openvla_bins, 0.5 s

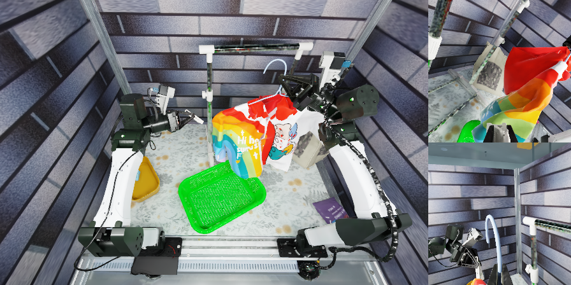R 193 -179 479, -87 -49 -4, 36 -70 62, 4. L -84 -94 603, 87 -28 41, 47 21 -85, 11. Camera 865, 2 -62 -78

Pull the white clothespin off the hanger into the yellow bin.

134 125 128 130 154 165 0 99 147 160 109 91 114 0
